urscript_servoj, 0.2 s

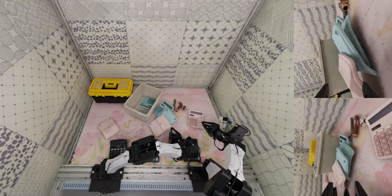R joints -39 51 29 -28 -62 24, 250 -319 170, 80 48 -36, -13 -45 -88, 30. L joints -80 137 99 -43 -78 16, 239 -117 80, 96 14 -23, -24 10 -97, 48. Camera -116 55 883, 64 1 -77, 1 -100 0
servoj([-0.6884, 0.8841, 0.5052, -0.4925, -1.0760, 0.4257]) # right
rq_move(171) # right
servoj([-1.4035, 2.3907, 1.7239, -0.7569, -1.3590, 0.2822]) # left
rq_move(123) # left

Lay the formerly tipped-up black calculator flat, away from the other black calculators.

servoj([-0.7339, 0.8554, 0.4501, -0.2553, -1.1809, 0.6120]) # right
rq_move(170) # right
servoj([-1.4062, 2.3926, 1.7272, -0.7444, -1.3625, 0.2856]) # left
